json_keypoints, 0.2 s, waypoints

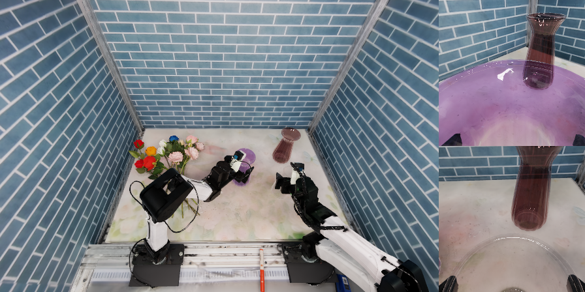R 288 -261 160, 93 -4 -37, -4 -100 0, 92. L 358 -63 162, 69 -70 -18, -71 -70 0, 92. Camera -145 73 876, 65 -2 -76, -1 -100 1
{"right": {"points": [177.0, -256.7, 204.5, 290.8, -205.2, 160.5, 286.2, -317.1, 160.2]}, "left": {"points": [275.5, 21.5, 183.5, 318.6, -102.0, 162.5, 398.3, -23.1, 162.1]}}

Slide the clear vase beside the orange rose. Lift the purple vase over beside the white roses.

{"right": {"points": [177.1, -256.7, 202.5, 290.6, -204.2, 158.8, 286.8, -316.2, 158.2]}, "left": {"points": [275.5, 21.5, 183.5, 318.5, -102.0, 162.5, 398.4, -23.0, 162.1]}}
